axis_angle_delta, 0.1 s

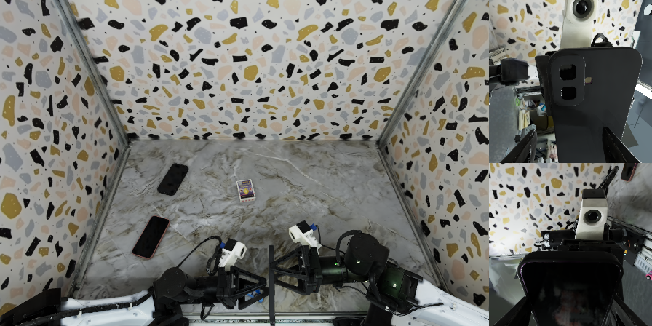R 69 -19 280, -1 99 -12, -1 -12 -99, 74. L 47 14 252, -2 -98 22, 1 22 98, 60. Camera -138 62 889, 65 -1 -76, 0 -100 1

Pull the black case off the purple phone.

right position: 0.0 0.0 0.0; gripper: 5.0
left position: 0.0 -0.8 1.1; rotation: -0.67 -0.74 -0.02 1.4; gripper: 6.0
